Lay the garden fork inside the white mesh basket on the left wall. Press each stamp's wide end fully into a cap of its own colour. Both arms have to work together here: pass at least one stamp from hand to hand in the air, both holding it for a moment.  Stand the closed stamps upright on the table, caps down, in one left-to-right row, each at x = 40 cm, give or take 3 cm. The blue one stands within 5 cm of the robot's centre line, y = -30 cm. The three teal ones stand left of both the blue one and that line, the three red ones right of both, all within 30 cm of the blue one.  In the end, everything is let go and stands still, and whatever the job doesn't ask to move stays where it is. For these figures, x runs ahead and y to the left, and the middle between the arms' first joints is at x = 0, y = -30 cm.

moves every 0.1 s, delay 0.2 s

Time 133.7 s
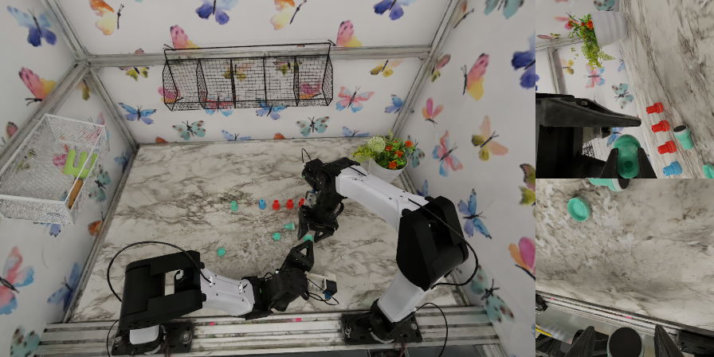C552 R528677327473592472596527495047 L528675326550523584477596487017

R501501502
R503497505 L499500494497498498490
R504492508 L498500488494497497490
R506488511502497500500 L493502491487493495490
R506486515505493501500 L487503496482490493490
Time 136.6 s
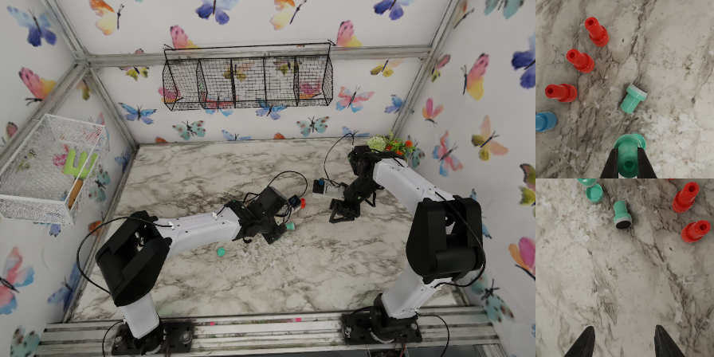C552 R551679352461592496520513597048 L507686347539584538558510419016

R506505509507488505500 L494511494490497500490
R505506508506489504500 L494510494492498501490
R504505509506491504500 L495507494494499502490
R505505509506492504500 L496506494495499502490
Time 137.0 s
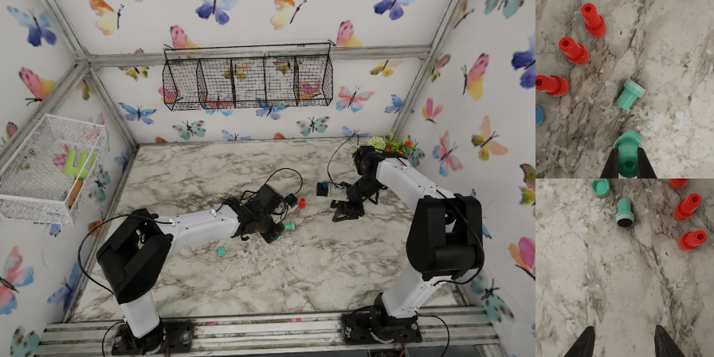C552 R553680354458591497506506600048 L507688347541585533561502421016

R504504508504495503500 L496506494495499502490
R502503506502497503500 L496506494495499502490
R501502505501498502500 L496506495496499502490
R501502505 L497504496497499502490
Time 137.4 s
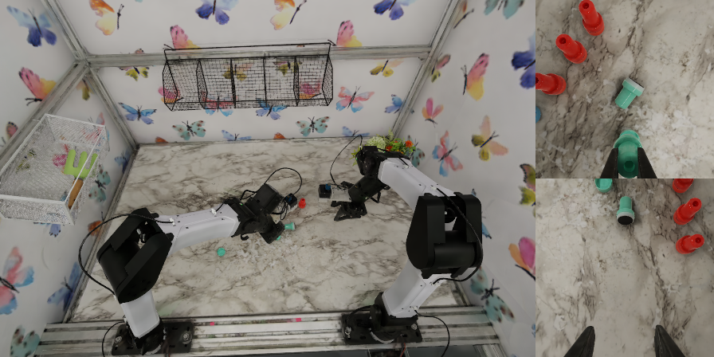C552 R554681355457590498499502600048 L507688346541586531561500421016

R501501505 L498502498
R501501505
R501500505
R500499505
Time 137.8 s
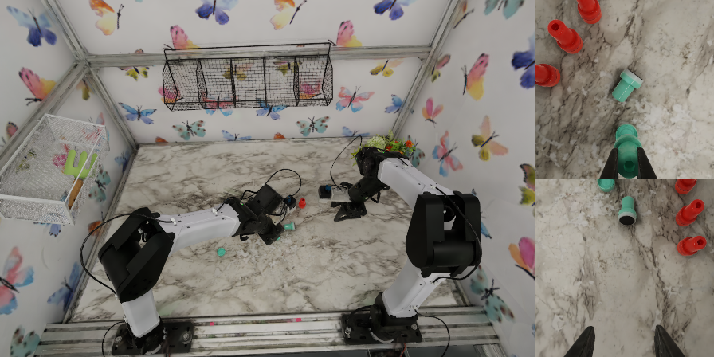C552 R554682355456590497497502600048 L506689345539587529562498421016

R500498504
R500498503
hold
hold
